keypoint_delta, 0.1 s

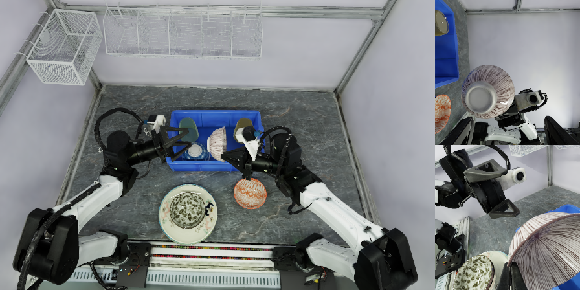R 28 672 353, -94 19 28, 33 30 89, 4. L -93 653 401, 94 -3 34, -2 -100 -3, 73. Camera 930, 1 86 50, 100 -1 0

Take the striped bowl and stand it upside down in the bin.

R499490504497474498492469492 L509508494502500500500510495
